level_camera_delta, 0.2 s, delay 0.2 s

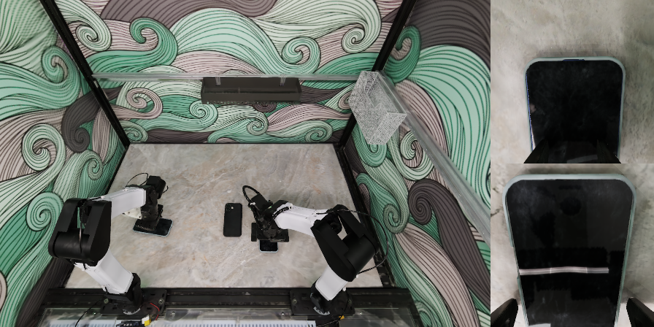R 94 867 358, 1 99 12, 100 0 -2, 92. L -374 859 408, -27 96 5, 16 -1 99, 41. Camera 883, 0 76 65, 100 0 0

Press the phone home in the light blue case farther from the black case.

R500500501500500500501 L501478500508500498499
